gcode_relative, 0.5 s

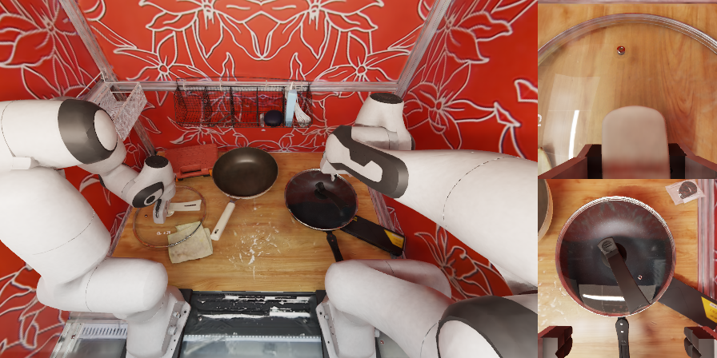R 329 -306 317, -1 1 -100, 0 -100 -1, 78. L 365 382 63, -4 22 -97, 100 6 -3, 39. Camera -121 -51 876, 62 0 -78, 1 -100 0

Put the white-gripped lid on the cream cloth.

T2 G91 G1 X-0.3 Y-0.2 Z0.3 A0.0 B0.0 C0.0 S0.0
